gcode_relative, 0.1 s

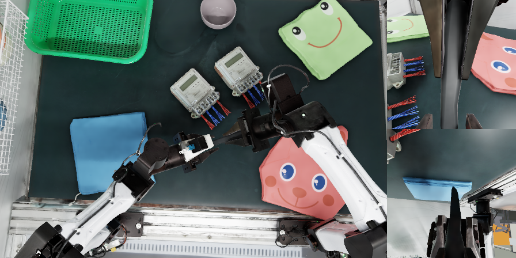R 258 -29 182, -21 71 -67, -95 -31 -4, 18. L 243 16 149, 35 -88 -33, -93 -37 0, 33. Camera 175 59 940, 13 1 -99, 4 -100 0

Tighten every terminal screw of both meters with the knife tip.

T1 G91 G1 X0.0 Y0.0 Z0.0 A0.0 B0.0 C0.0 S0.0
T2 G91 G1 X-2.4 Y6.4 Z2.4 A0.0 B0.0 C0.0 S33.6
